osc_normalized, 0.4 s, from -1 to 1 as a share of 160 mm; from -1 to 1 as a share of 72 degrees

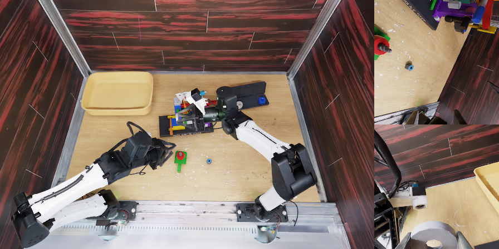R 289 27 269, -6 99 -13, 96 2 -29, 43. L 195 58 197, 47 -67 -58, 45 -38 81, 35. Camera -137 -15 981, 49 2 -87, 2 -100 -1

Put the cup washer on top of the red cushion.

[-0.044, -0.052, -0.150, -0.230, -0.004, -0.021, 1.00, -0.166, -0.043, -0.218, 0.232, -0.037, -0.008, 0.28]
